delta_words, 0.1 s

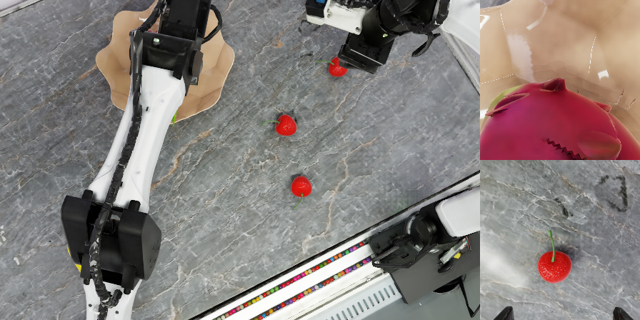R 201 640 327, -16 98 15, 37 -8 93, 66. L -146 702 325, -36 85 40, 92 38 1, 75. Camera 747, 1 98 19, 100 -1 0

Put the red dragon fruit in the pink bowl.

R close 1 L right 8 up 3 away 9 tipaway 2 cw 1 tipright 2 close 41
